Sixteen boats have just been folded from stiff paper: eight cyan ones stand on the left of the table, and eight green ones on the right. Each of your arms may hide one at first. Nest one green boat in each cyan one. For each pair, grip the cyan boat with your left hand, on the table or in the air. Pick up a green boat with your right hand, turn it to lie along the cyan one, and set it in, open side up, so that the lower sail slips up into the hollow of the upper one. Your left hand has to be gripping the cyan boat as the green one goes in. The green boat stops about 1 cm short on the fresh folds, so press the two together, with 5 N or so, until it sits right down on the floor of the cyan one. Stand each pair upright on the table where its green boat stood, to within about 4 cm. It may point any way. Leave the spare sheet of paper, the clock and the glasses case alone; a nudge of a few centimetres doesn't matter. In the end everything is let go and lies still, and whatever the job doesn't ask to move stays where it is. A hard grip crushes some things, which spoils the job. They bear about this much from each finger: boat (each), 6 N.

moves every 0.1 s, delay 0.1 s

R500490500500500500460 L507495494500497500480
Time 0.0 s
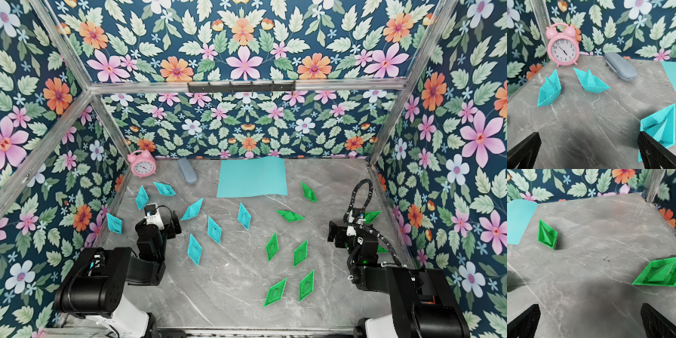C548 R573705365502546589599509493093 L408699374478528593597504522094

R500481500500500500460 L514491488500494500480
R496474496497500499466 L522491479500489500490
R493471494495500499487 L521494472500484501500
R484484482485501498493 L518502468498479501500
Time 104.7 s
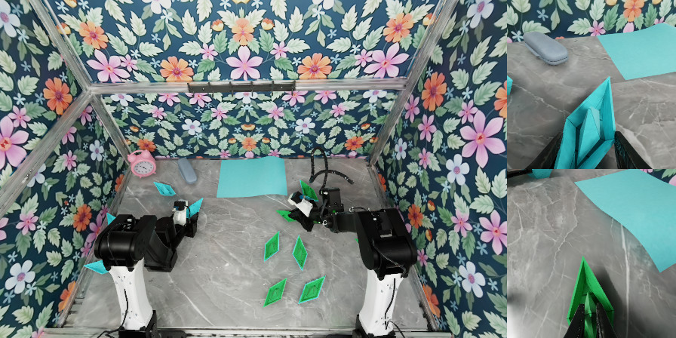C548 R527715381426555539548501588010 L431717387522535591597500477049

R500495500501500500500 L502493500500501500500
R500489501 L514487500500505500500
R500483501 L525481500500510500500
R501475502 L538479501500514500500
R501468503 L544480502501518500500
R501461507 L548485503501519500500
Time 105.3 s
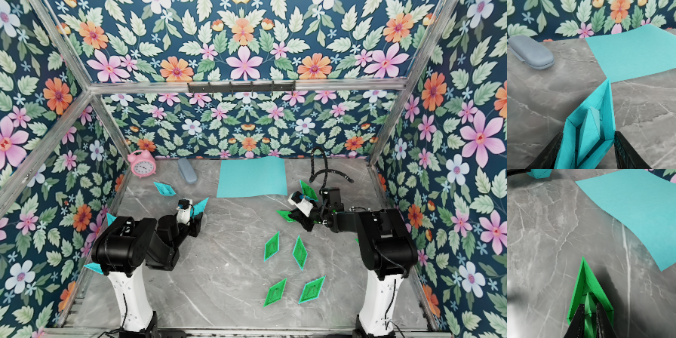C548 R527714381426555538548502588010 L438714386529536589595499469049

R502459509 L548488503501520500500
R502462510 L549489502502520501500
R503466510 L549490502503521501500
R504469511 L549492501502521501500
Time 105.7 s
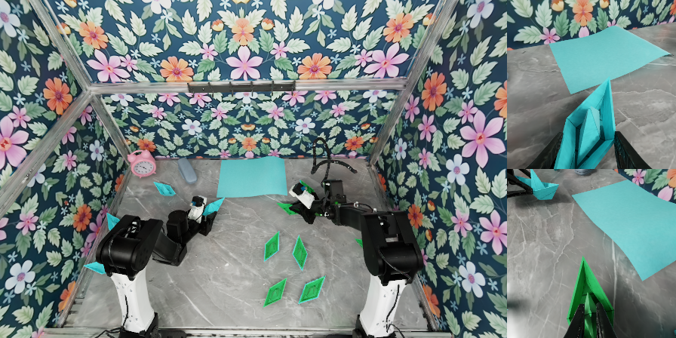C548 R528706384427555540548501587010 L452712386545536582588498452049

R504470513 L549496500501521501500
R505473516 L549499499500521501500
R504478517 L549500499500521501500
R504487516499497500500 L548500498500521501500
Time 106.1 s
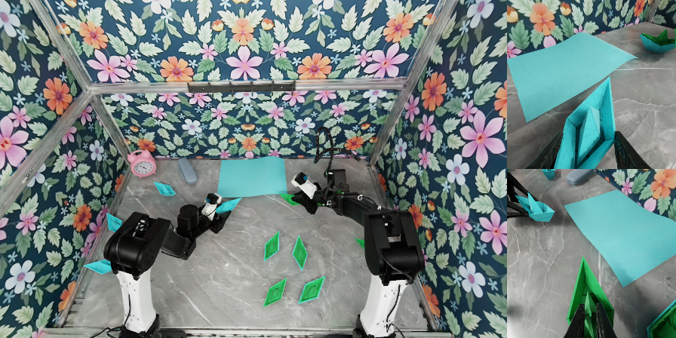C548 R530698391427554542550500587010 L467711386560534572577498436049

R504496514498497500500 L548499498501521501500
R503500510497497500500 L548499497501521501500
R502499509498497500500 L549500497500522502500
R501497508499497500500 L548500496500522502500
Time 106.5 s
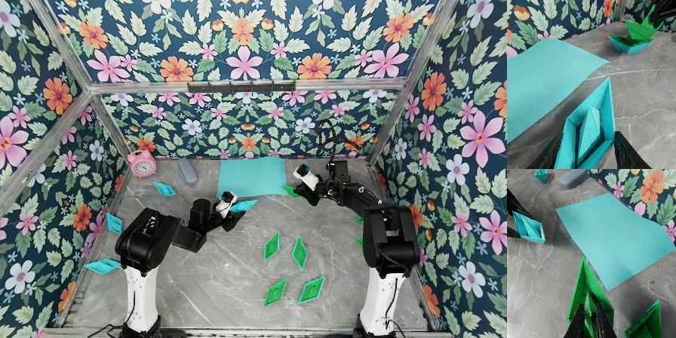C548 R532696397428555542550500587010 L482711386573534559563498423049

R500496507500497501500 L548499496500522501500
R499497504500497501500 L547501495500522501500
R499497502500497501500 L547502494499522501500
R498496500500497501500 L547503493500522501500
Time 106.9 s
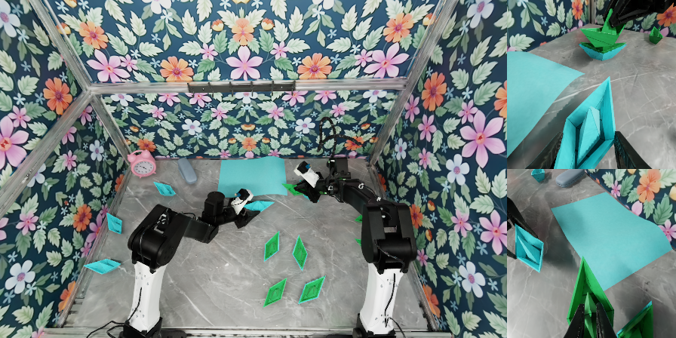C548 R533697400428555541550500587010 L497710387583534544547499412049

R498495499500497501500 L546503493500522501500
R497495499500497501500 L531503493499516501500
R497495499500497501500 L528505493499515501500
R497495499500497501500 L526505493499514501500
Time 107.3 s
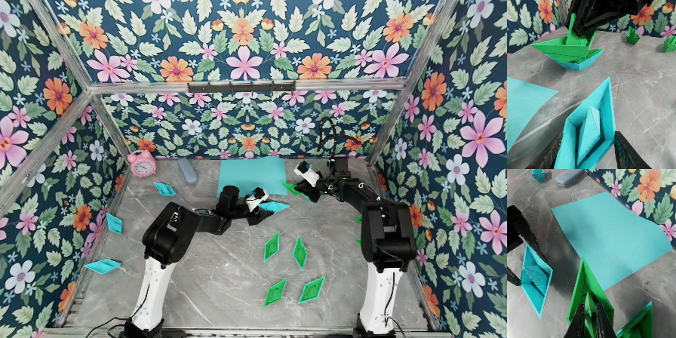C548 R533696400428556541549501587010 L510711386590534528530499405049

R498496498 L527505496500514501500
R499498498 L519503496500511501500
L516504493500510501500
L514505494500509500500
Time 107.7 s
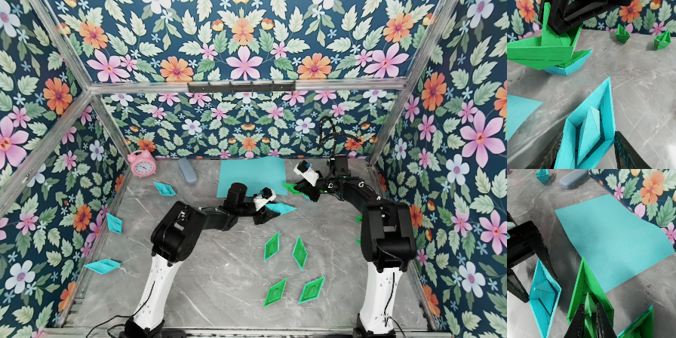C548 R532696400426555539547501588010 L517713386592534520521499402049

L514505496500508500500
L513505496500508500500
L512503496501507500500
L509499497501506499500
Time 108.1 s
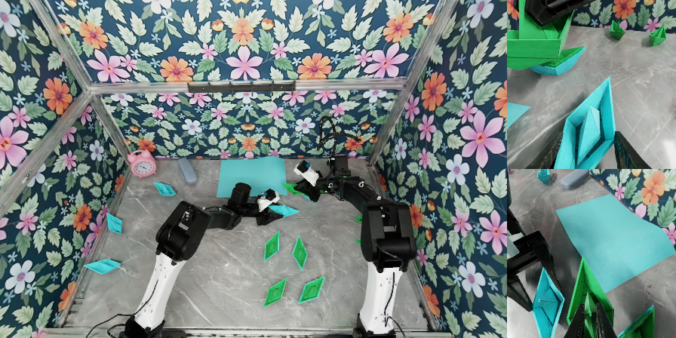C548 R532695400426555539547501588010 L520716385592535515517498401049

L507501497501505499500
L506502498501505499500
L506504498501505500500
L505502498501504500500
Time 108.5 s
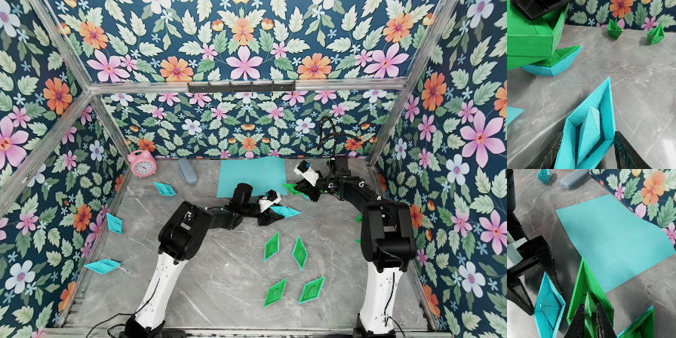C548 R532695400426555539547501588010 L521717385593535513515498401049

L504502497501504500500
L503502497500503500500
L503502497500503500500
L503502497500503500500
L503502497500503500500
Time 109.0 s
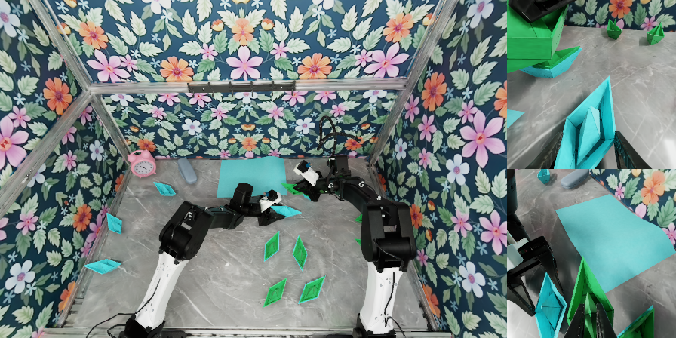C548 R532695400426555539547501588010 L522717385593534513514499401049

L503502497
L502502497
L501502498
L500502498
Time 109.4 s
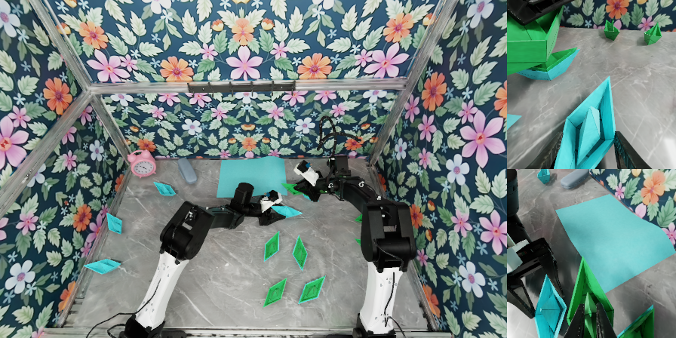C548 R532695400426555539547501588010 L522717385593534511512500401049

L500502499
L500502499
L500502499
L500502499
hold
L499502499
L499502499
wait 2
R495497491
R489493482
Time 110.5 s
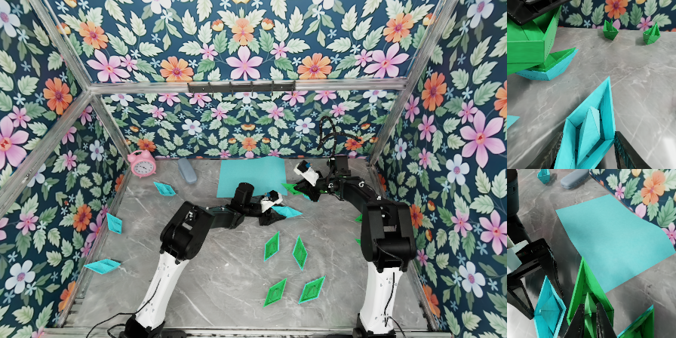C548 R532695400426555539547501588010 L523717385593534510511500401049

R485491473
R483484470
R481478474504500500500
R482481477504500500500
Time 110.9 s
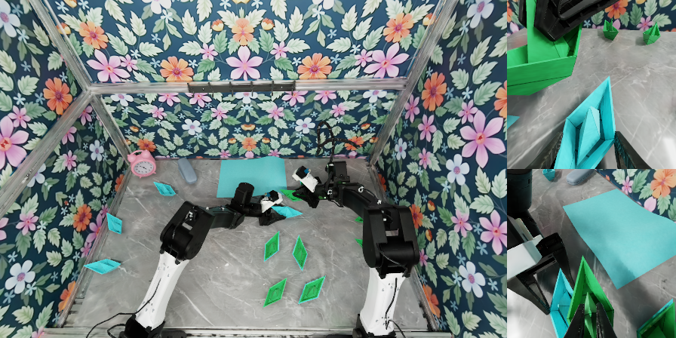C548 R530696393426556537547504588010 L523717385593534510511500401049

R487489480503500500500
R489495482501498499500
R491498486501497499500
R492499488502496499500
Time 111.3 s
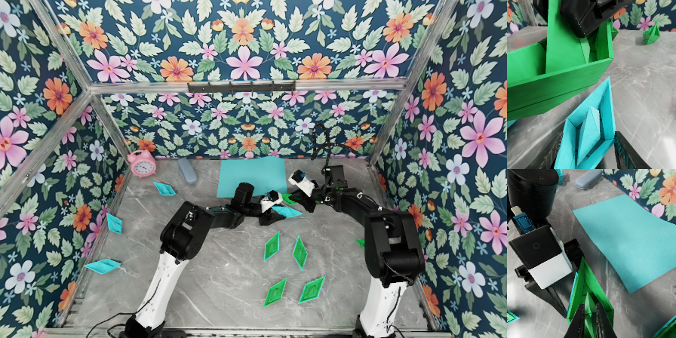C548 R526695388425555537546503589010 L523717385593534510511500401049

R494501489502495499500
R495503490502493499500
R494504491501494500500
R495507491500495500500
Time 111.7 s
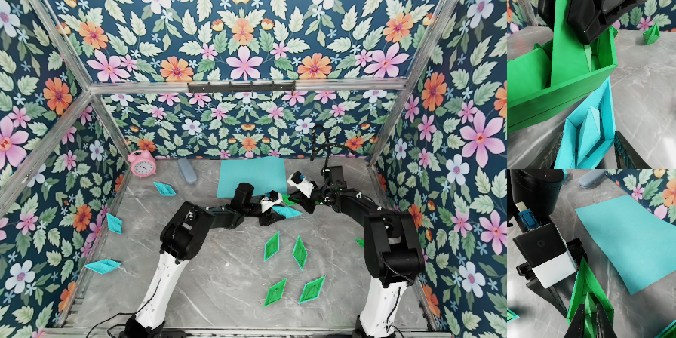C548 R526695387425555536544500590010 L523717384594534511511500401049

R495508492499496500500
R495509492499497501500
R496508492
R496508492
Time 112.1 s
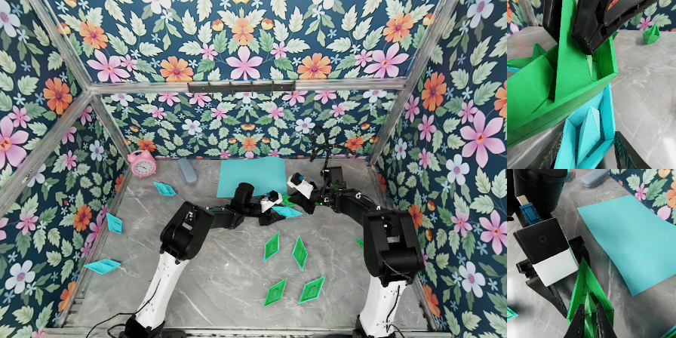C548 R526696387424555535542499591010 L523717384594534511511500401049

R496508492
R496508492
R496507491
R496507491498498500500
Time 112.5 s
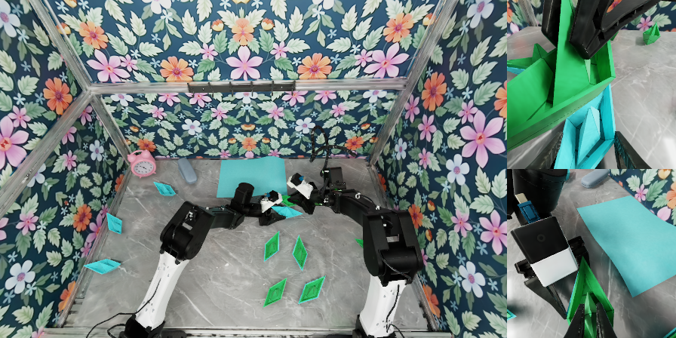C548 R525697387424555536542499591010 L523717384594534511511500401049

R496509491498498500500
R497510491
R496511492
R496510494
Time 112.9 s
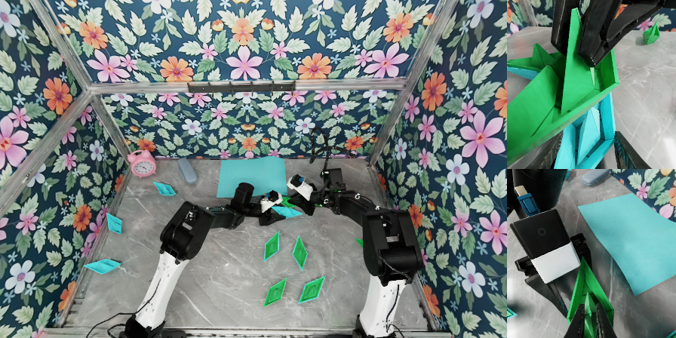C548 R525698387424555535542500591010 L523717384594534510511500401049

R496513495
R496514495
R497518494
R498522494
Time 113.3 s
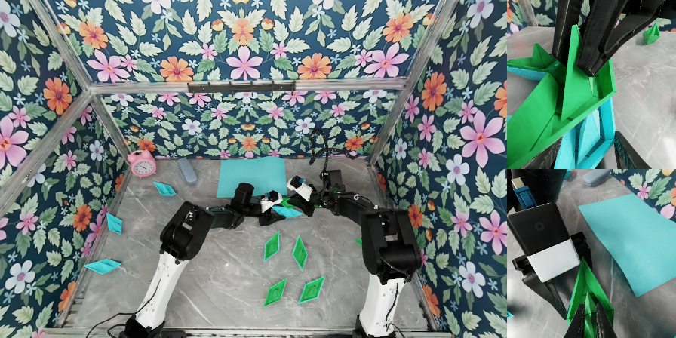C548 R525700387423554535541499591010 L523717384594534510511500401049

R498524494
R498525494
R499528493497500499500
R500532492495500498500
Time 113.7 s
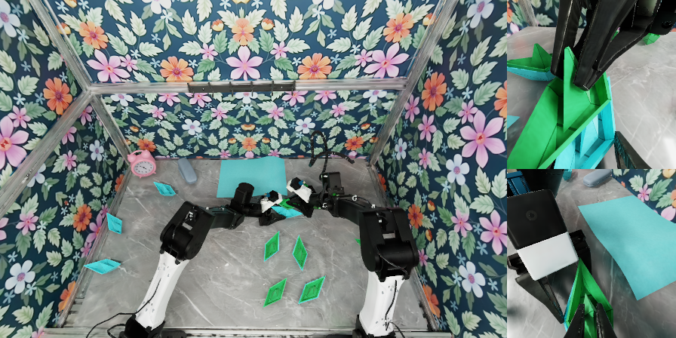C548 R524702388422551536540497592010 L523717384594534511511500401049

R501536490493501497500
R501541488492501496500
R505553481485503491500
R509565475478505486500
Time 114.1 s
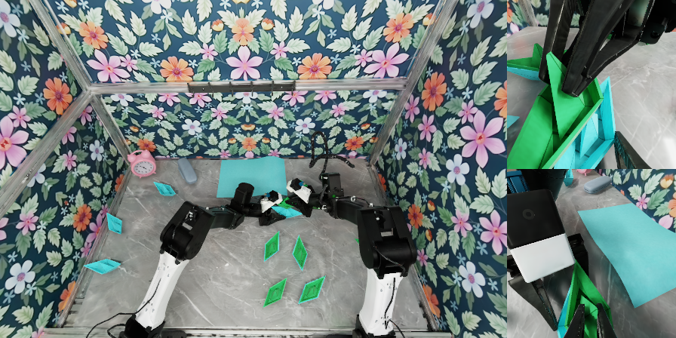C548 R524702389420547536538494592010 L523717384594534511511500401049

R513575470473506482500
R513574470474506483500
R513573470475506483500
R513572469476506483500
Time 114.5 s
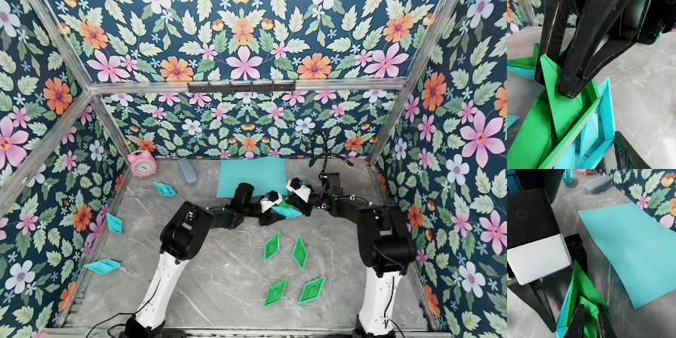C548 R523703390420548536538495592011 L522717384594534511511500401049

R513572469476506483500
R513572469476506483500
R513572469476506483500
R513572469477506483500
R513572469477506483500
R513572469477506483500
R513572469477506483500
R513572469477506483500
R513572469477506483500
R513572469477506483500
R500500500500500500500
hold
R500503499
R500505499
R500505499
R501501500497502498500
R502498501496503497500
R503494502494504496500
R503491502494505496500
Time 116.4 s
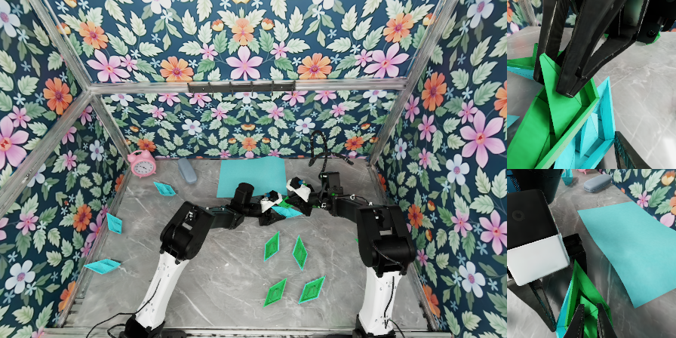C548 R524703390420549535539496592011 L522717384594534511511500401049

R503489502494505496500
R503486501495505497500
R503483502496506497500
R502480502497506498500
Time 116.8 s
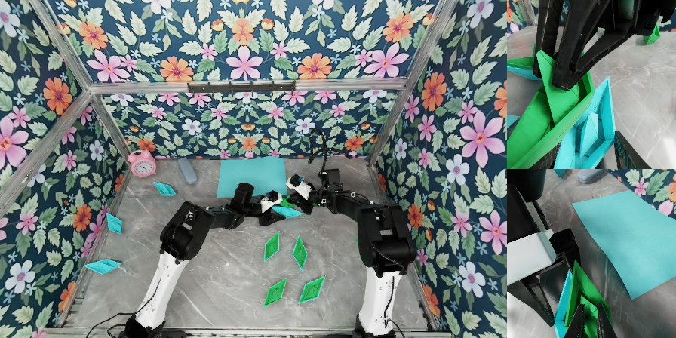C548 R525703391424555535543501590010 L522717384594534511511500401049

R501479502499505499500
R499477501
R498477501
R497478501503501500500
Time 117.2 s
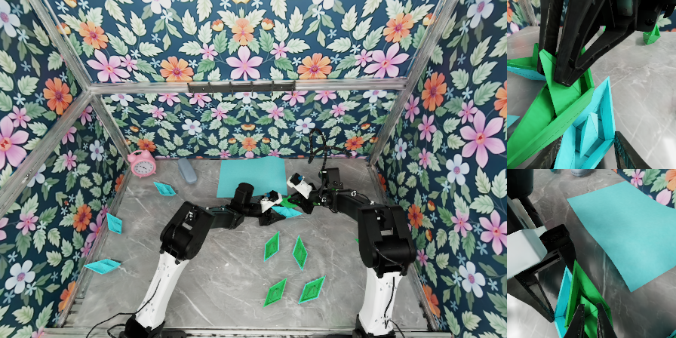C548 R526703391427558536546504588010 L522717384594534511511500401049

R497479501503500500500
R497478501503500501500
R497480501504500501500
R498487501
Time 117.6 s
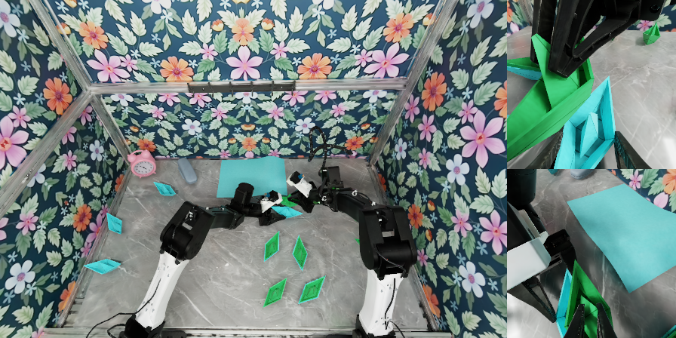C548 R526700391427557537547502588010 L522717384594534511511500401049

R498496500
R499503500
R500503500
R500503500
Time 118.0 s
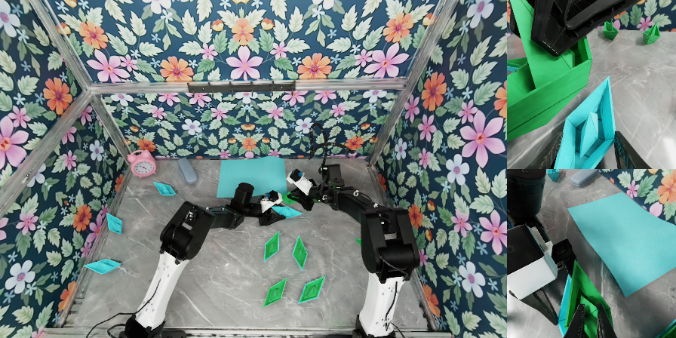C548 R526697391427556538547501588010 L522717384594534511511500401049

R500503500
R500503500
R501503500
R500503500
R500503500
R500503500
R501503494504503499500
R502504489509505499500
R502502484512507499500
R501489490516507499500
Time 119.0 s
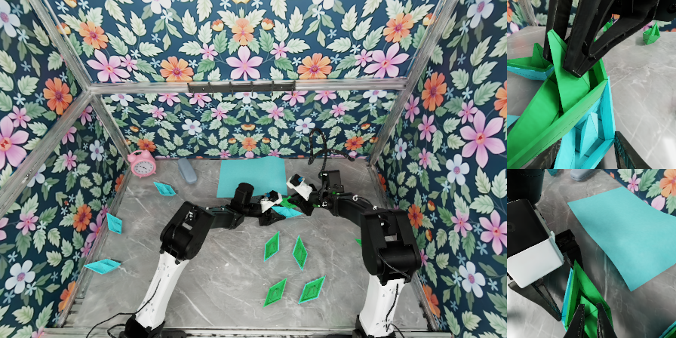C548 R526702387428557540549500587010 L522717384594534511511500401049

R501480498519507499500
R501481499517507499500
R502486501513506500500
R502488503510505500500
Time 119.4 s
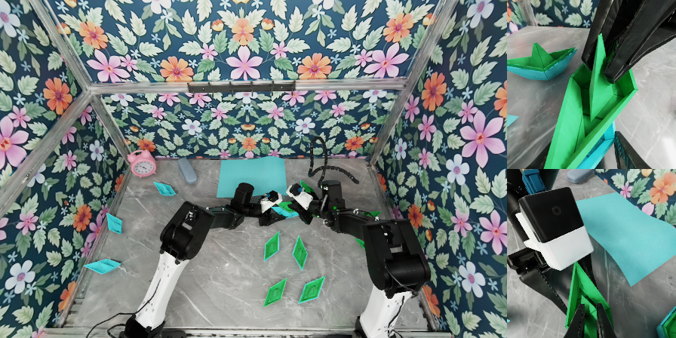C548 R526701383431553550553489584010 L522717384594534510511500401049

R499490505508503500500
R497493505506502500500
R494495504505501500500
R494499503503501500500
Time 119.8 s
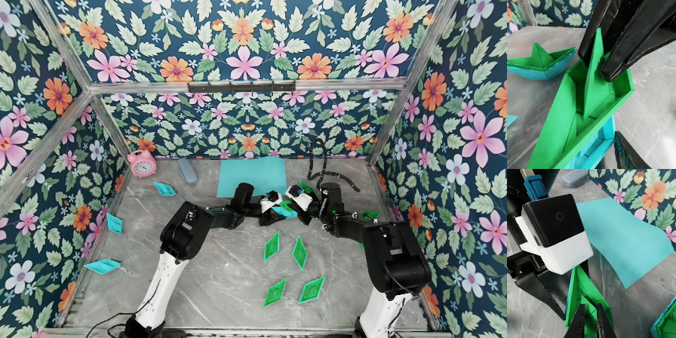C548 R525700384433549556555483581010 L522717384594534510511500401049

R496501502
R497504502
R498506501
R499507501
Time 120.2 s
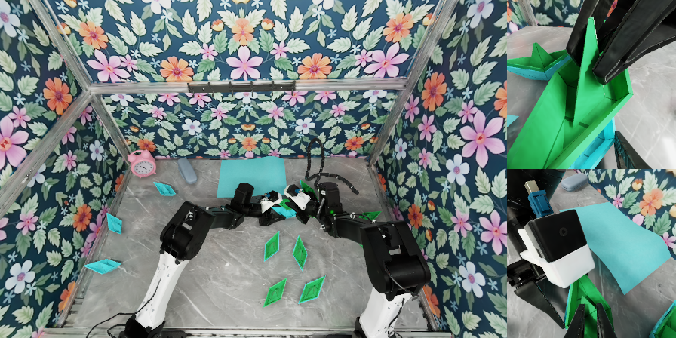C548 R524699385433548557556481581010 L522717384594534510511500401049

R499507501
R500507500
R500506500
R500506500
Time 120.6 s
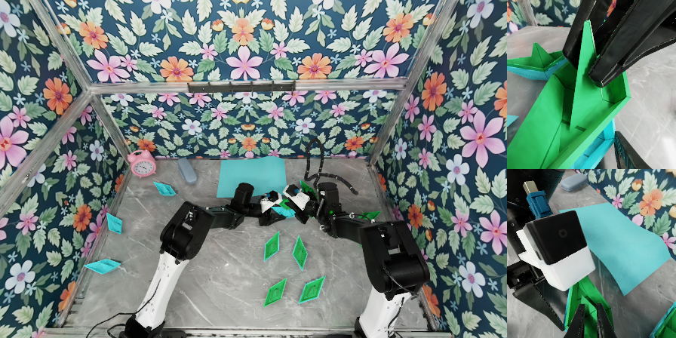C548 R523699385434548557556481581010 L522717384594534510511500401049

R500506500
R500506500
R501504499
R501502499
hold
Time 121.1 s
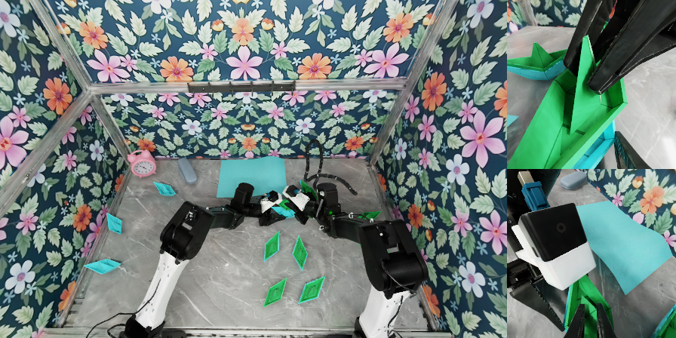C548 R523700385434548557556481581010 L522717384594534510511500401049

hold
hold
R500504500
R500507500501500501500
R500512500
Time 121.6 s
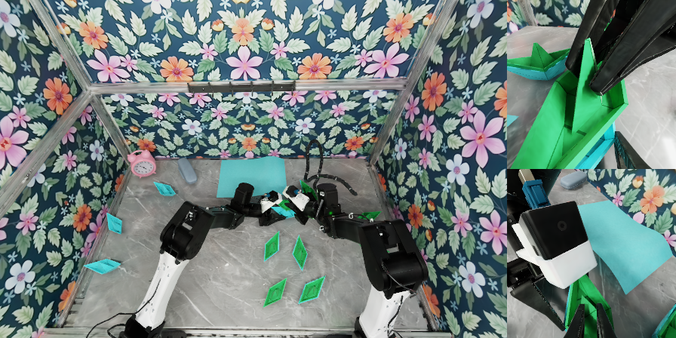C548 R523701385434548558556481581010 L522717384594534510511500401049

R500514500
R500513501
R500512502
R500513502
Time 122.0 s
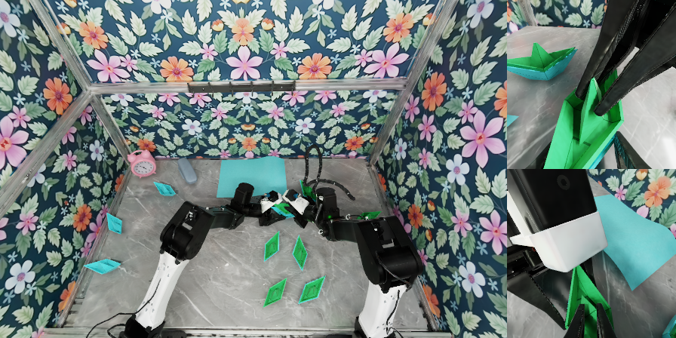C548 R523706384434548557556482581010 L522717384594534510511500401049

R500514502
R500514501
R500513501
R503522495494501497500
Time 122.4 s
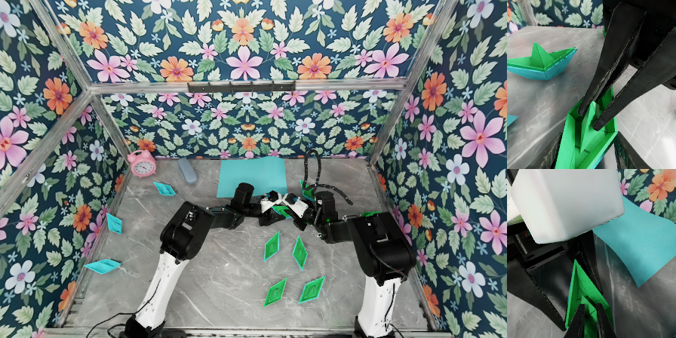C548 R523711384434548558556481580010 L522717384594534510511500401049

R506532489487502494500
R508541483482503491500
R510552478477503489500
R509550477478503490500
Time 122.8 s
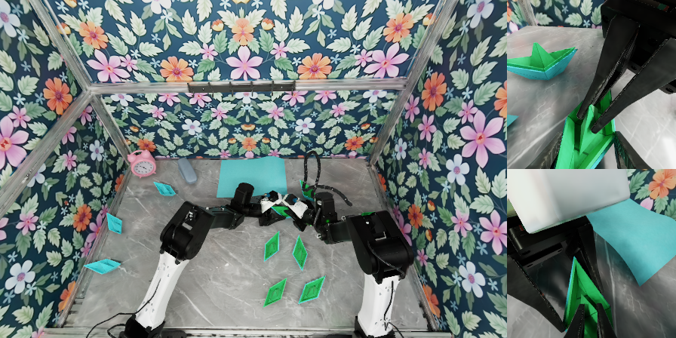C548 R523713385434549557557482580010 L522717384594534510511500401049

R509548477479503490500
R509548477480503490500
R509548477480503490500
R506534483488502494500
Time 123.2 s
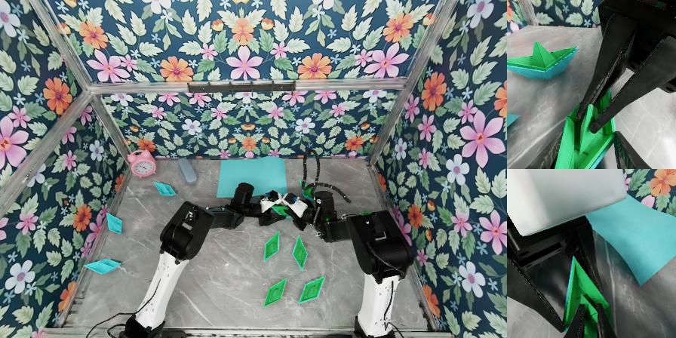C548 R523713385434550557557483581010 L522717384593534511512500401049

R503519490495501498500
R502511494499500500500
R500502498503498502500
R500503498
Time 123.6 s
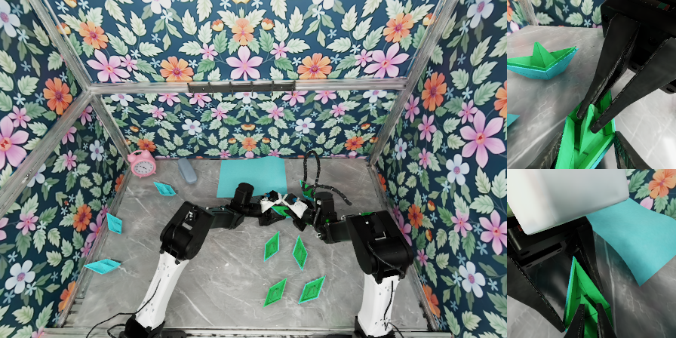C548 R523713385434548558557481580010 L522717384593534511511500401049

R500503499
R500504499
R501504499
R501504499
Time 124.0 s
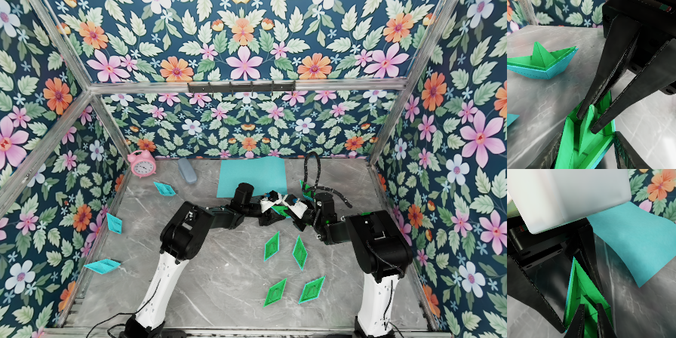C548 R523713385434547558557480580010 L522717384593534511511500401049

R501504499
R500504498
R500504498
R500503498
